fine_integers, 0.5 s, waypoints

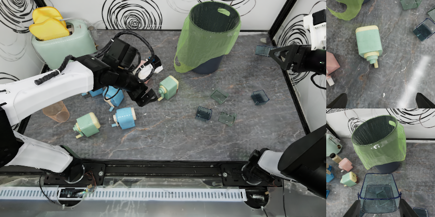R 294 -340 290, 73 50 -46, 38 -86 -34, 53. L 269 55 137, 29 -52 -81, -85 -52 3, 92. Camera -129 -1 703, 49 0 -87, 1 -100 0
29386,-34015,29001,-23157,-2431,-12411,5319,26855,5490,13718,23665,-13177,7567,9160

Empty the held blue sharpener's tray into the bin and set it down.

23131,-35270,22331,-23539,-3989,-13497,4962,32817,21,13301,24907,-10768,9183,9240
